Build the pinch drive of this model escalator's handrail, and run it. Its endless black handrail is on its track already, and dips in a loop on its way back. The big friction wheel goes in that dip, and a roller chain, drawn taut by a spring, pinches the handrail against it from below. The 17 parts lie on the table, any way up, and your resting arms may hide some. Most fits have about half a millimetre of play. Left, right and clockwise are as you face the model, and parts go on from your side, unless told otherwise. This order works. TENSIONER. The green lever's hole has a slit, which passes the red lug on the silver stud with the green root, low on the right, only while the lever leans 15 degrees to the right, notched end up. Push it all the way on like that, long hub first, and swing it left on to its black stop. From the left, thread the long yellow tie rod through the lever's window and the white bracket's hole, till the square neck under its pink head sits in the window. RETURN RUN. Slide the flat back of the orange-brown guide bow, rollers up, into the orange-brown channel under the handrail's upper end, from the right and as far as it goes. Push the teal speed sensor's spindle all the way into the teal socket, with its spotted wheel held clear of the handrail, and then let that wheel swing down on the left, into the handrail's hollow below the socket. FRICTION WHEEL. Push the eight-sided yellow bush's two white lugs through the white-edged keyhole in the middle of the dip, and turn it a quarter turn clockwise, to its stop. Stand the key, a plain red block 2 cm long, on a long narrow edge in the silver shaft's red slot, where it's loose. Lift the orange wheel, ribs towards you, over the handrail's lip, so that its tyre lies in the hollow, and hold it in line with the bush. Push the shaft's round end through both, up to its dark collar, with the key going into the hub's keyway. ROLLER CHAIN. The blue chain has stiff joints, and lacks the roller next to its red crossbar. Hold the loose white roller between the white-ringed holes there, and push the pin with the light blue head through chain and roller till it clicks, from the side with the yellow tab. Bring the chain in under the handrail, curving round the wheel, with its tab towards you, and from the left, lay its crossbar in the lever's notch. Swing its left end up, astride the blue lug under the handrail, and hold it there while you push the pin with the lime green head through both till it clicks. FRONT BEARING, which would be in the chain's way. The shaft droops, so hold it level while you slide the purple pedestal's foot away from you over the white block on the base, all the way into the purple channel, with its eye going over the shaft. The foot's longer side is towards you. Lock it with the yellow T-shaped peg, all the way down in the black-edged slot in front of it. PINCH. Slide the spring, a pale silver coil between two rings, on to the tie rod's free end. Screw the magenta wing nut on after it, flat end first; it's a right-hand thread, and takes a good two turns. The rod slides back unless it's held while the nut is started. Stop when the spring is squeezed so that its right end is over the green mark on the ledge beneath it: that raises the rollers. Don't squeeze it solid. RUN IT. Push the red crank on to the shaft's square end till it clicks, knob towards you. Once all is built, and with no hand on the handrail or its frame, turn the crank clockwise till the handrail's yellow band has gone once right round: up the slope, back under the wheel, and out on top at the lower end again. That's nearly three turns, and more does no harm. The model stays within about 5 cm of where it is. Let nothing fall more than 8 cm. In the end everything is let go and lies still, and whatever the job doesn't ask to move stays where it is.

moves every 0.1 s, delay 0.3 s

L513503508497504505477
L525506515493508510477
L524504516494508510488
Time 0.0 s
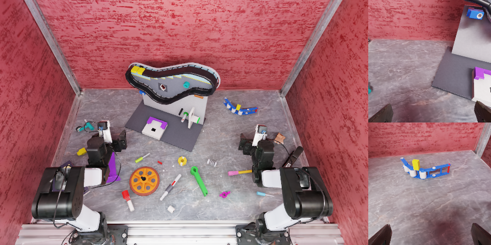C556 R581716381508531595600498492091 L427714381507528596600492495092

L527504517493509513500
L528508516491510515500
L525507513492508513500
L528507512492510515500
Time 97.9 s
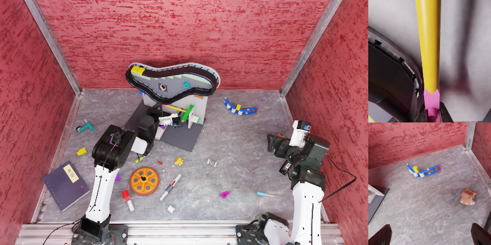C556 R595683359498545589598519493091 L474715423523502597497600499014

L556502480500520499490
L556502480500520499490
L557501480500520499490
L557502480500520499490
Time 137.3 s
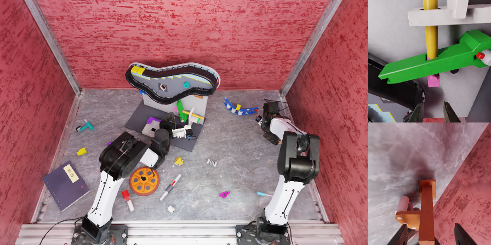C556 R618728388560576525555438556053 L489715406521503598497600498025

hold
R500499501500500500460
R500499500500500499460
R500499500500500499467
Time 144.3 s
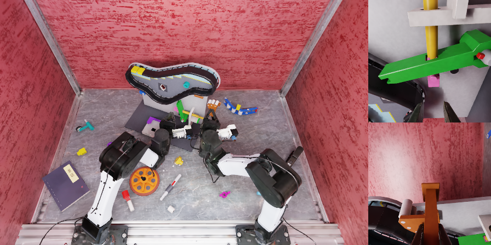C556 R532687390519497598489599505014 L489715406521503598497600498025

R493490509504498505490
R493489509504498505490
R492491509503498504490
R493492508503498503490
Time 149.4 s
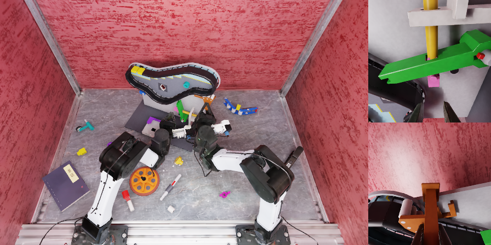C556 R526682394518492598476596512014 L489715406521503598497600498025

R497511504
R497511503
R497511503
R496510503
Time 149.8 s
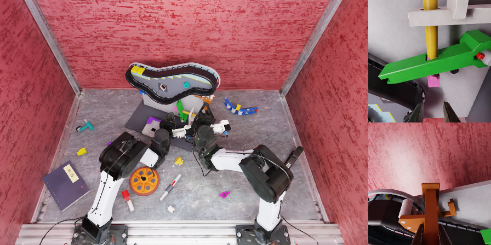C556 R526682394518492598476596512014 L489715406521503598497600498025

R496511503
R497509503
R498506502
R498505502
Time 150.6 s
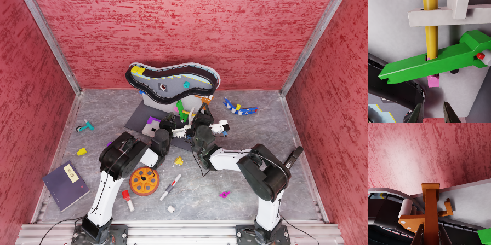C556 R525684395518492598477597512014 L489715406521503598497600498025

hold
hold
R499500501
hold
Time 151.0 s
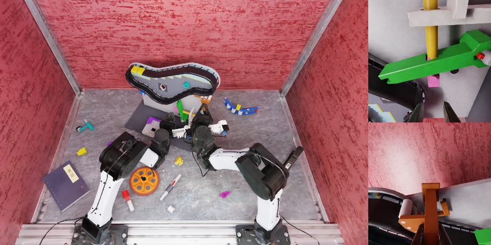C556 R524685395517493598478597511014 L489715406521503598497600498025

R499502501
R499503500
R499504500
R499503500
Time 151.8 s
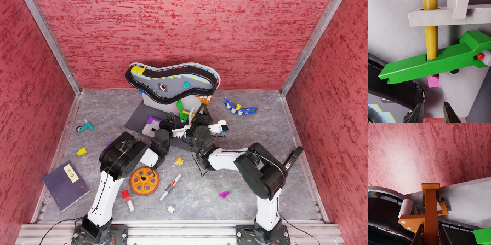C556 R524685395517493598478597511014 L489715406521503598497600498025

R499504500
R499504500
R499503500
R499503500
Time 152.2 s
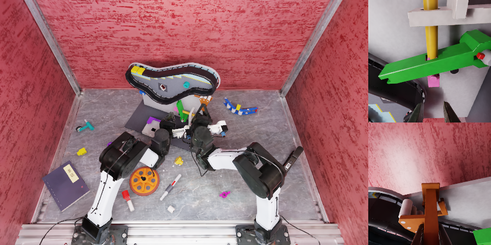C556 R524686395518492598477597512014 L489715406521503598497600498025

R499503500
R499503500
R499503500
R500502500
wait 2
R500502500
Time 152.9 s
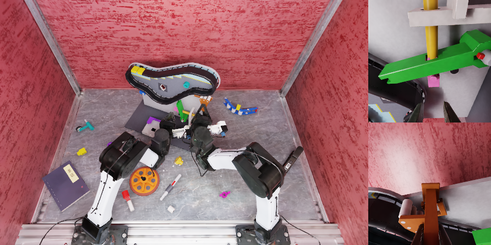C556 R523686395518492598477597512014 L489715406521503598497600498025

R499503500
R499502500
R499502500499500498490
R498502501
R498502501
R498502501
R498502501499500498490
R497502501
R497502501499500497490
R498502501498500496490
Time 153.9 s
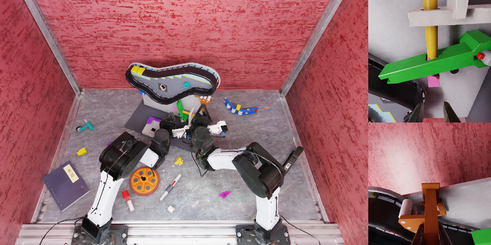C556 R523686395518492598478597512014 L489715406521503598497600498025

R498501501497500495490
R498501501496500493490
R498501500496500492490
R497500500495499490490
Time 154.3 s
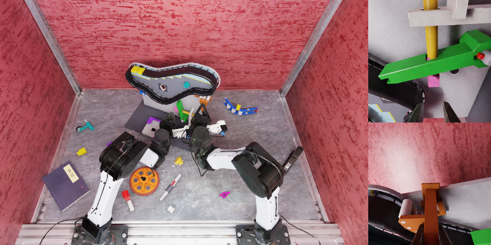C556 R523686396518492598481597511014 L489715406521503598497600498025

R496500501494499488490
R493499501493498487490
R490498501493497487490
R488498501494495487490
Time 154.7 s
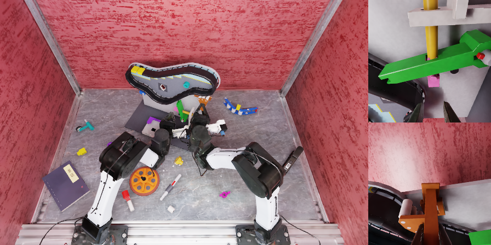C556 R522686396519493598485598510014 L489715406521503598497600498025

R485497501495492488490
R483497501496491489490
R500500500500500500490
R500500500500500500490
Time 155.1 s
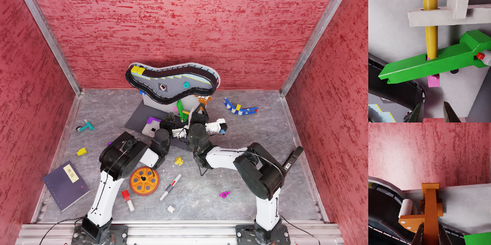C556 R522685396522496597495600506014 L489715406521503598497600498025

hold
hold
R503500499501499503490
R507500498502498505490
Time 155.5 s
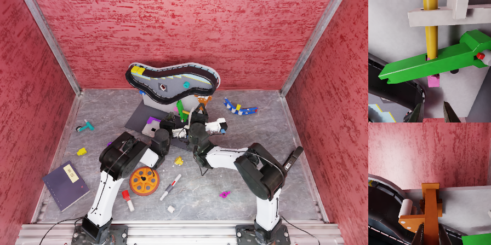C556 R522685396522496597498600504014 L489715406521503598497600498025

R510499497503497507490
R513499496504497508490
R514498495503497509490
R516498494503498509490
R518497493503498509490
R517494493504498510490
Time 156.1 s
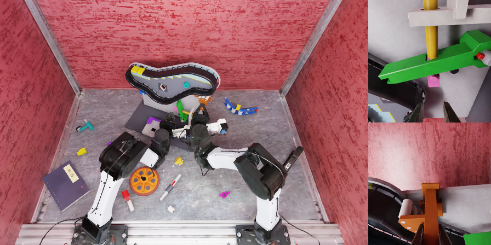C556 R523686395519495598493599507014 L489715406521503598497600498025

R518485494507498513490
R518477494509498515490
R513475495509498513490
R507477496508498511490
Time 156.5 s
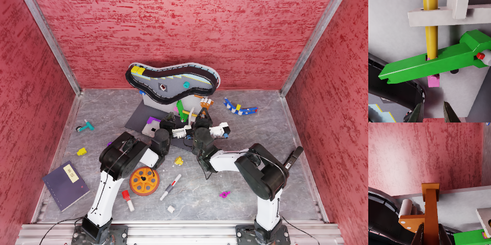C556 R526691394517498598490599504014 L489715406521503598497600498025

R503479498507499509490
R503481498506499507490
R503481499506500507490
R503481500506500507490
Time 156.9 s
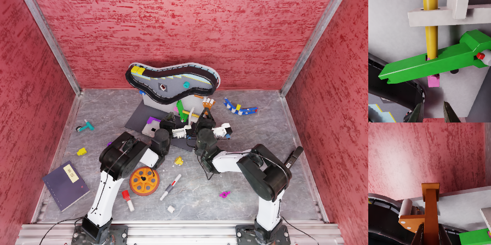C556 R527690393516496599484598506014 L489715406521503598497600498025

R502481501506500507490
R501481501506500506490
R500482501505500506490
R500484501505500506490
R500485501505500506490
R499487501504500505490
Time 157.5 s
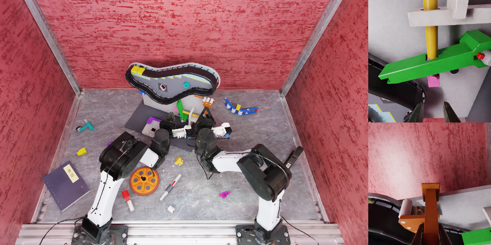C556 R527689394516496599482598507014 L489715406521503598497600498025

R500488500504501505490
R501489500504501505490
R502491500503501504490
R503491500503501504490
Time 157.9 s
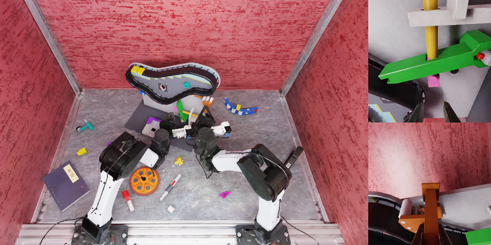C556 R526687394516495599481598508014 L489715406521503598497600498025

R503491500503501504490
R503491500503501504490
R503492500503501504490
R503493500503501503490
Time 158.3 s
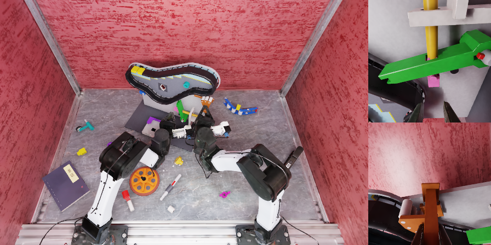C556 R526687394515495599481598508014 L489715406521503598497600498025

R502495500
R502497500
hold
hold
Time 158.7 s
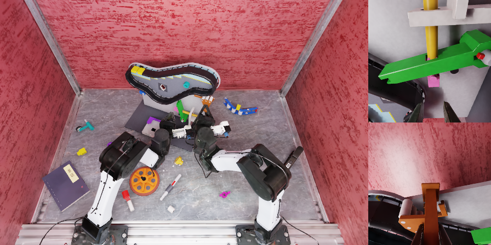C556 R526686394516493599478597510014 L489715406521503598497600498025

hold
hold
R499501501
R498501502
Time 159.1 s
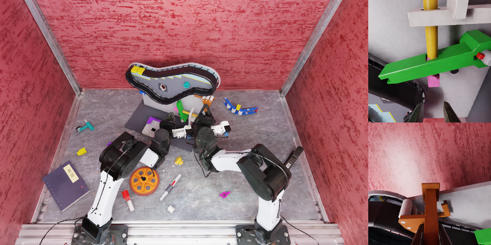C556 R526685394516492598477597512014 L489715406521503598497600498025

R497500502
R497501503499501500490
R497504503
R497506503
R497509502497501498490
R497509502497500498490
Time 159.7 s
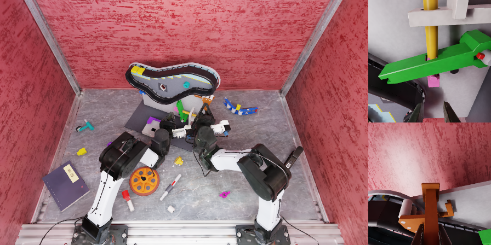C556 R526683395517491598476596513014 L489715406521503598497600498025

R497509502497500498490
R497509502497500498490
R497509502497500498490
R497509502497500498490
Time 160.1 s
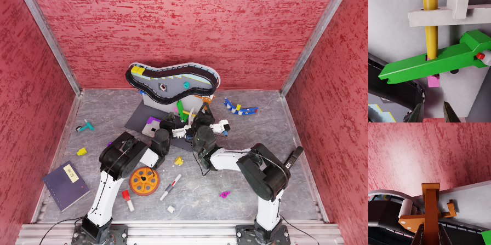C556 R525683395518490598475596514014 L489715406521503598497600498025

R497509502498500498490
R498507501
R499505501
hold
hold
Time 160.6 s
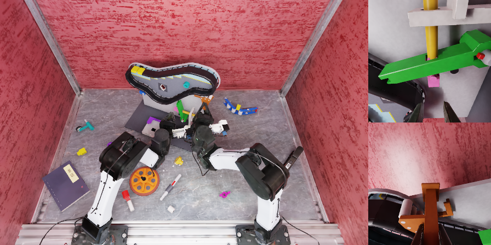C556 R524684395518492598476596512014 L489715406521503598497600498025

R500499500
hold
R499499500
hold
R499499501
hold
R498500501
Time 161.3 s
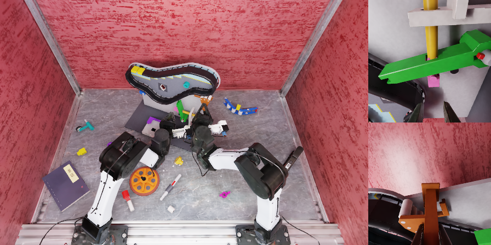C556 R524685395518492598477597512014 L489715406521503598497600498025

R498501500
R498502500
R498503500
R499503500
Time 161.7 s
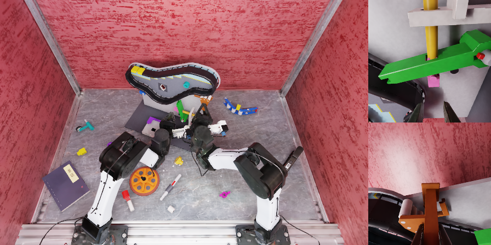C556 R524685395518492598477597512014 L489715406521503598497600498025

R499503500
R499503500
R498503500500499499490
R498503500
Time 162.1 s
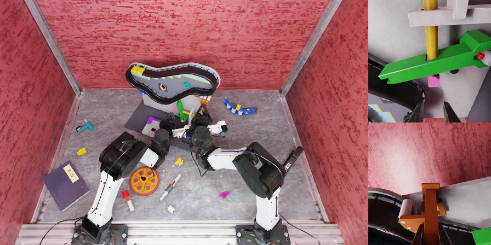C556 R523686396518493598477597512014 L489715406521503598497600498025

R498503501
R498503500
R498503500
R499503500
